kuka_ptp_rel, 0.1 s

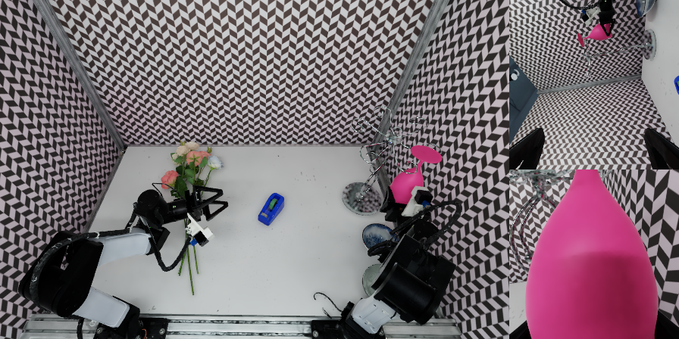R joints -43 88 23 72 -33 5, 345 -496 198, 98 -17 8, -17 -98 -1, 78. L joints -20 87 32 64 56 96, 294 51 236, 24 -97 9, 24 -3 -97, 93. Camera -127 -64 869, 64 2 -77, 1 -100 -2

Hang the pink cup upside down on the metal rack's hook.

R: PTP_REL {A1 1.62, A2 0.17, A3 -0.33, A4 0.31, A5 1.60, A6 -0.18}
R: GRIP(72.1)
L: GRIP(93.4)
